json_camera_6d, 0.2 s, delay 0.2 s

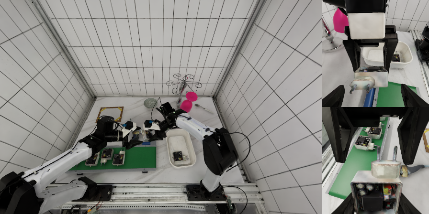R -66 166 691, -78 55 31, -25 -72 64, 59. L -121 158 655, 90 8 43, 23 74 -63, 82. Camera 800, 0 -65 -76
{"right": {"position": [-0.066, 0.166, 0.691], "rotation": [-0.577, -0.419, -0.701, -0.254, -0.724, 0.642], "gripper": 0.059}, "left": {"position": [-0.121, 0.158, 0.655], "rotation": [0.367, -0.668, -0.647, 0.234, 0.739, -0.631], "gripper": 0.082}}

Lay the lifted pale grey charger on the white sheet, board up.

{"right": {"position": [-0.066, 0.166, 0.691], "rotation": [-0.577, -0.417, -0.702, -0.255, -0.724, 0.640], "gripper": 0.045}, "left": {"position": [-0.102, 0.161, 0.671], "rotation": [0.358, -0.684, -0.636, 0.277, 0.728, -0.627], "gripper": 0.082}}
